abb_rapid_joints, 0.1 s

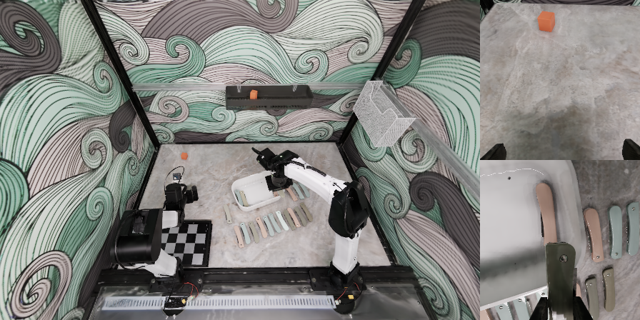R joints 36 112 96 -70 16 25, 344 -115 126, 23 -18 -96, 15 -96 22, 21. L joints 4 89 24 34 -3 -3, 379 332 63, 85 9 -52, 11 -99 2, 93. Camera -125 58 876, 64 0 -76, -1 -100 -1
T_ROB_R: MoveAbsJ [35.5,111.6,96.4,-69.8,16.4,24.9], vmax, fine, tool0;
T_ROB_R: g_MoveTo 20.5;
T_ROB_L: MoveAbsJ [3.7,89.3,24.0,33.7,-2.7,-2.7], vmax, fine, tool0;
T_ROB_L: g_MoveTo 92.6;

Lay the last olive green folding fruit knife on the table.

T_ROB_R: MoveAbsJ [30.1,103.3,85.9,-63.6,12.4,16.5], vmax, fine, tool0;
T_ROB_R: g_MoveTo 0.0;
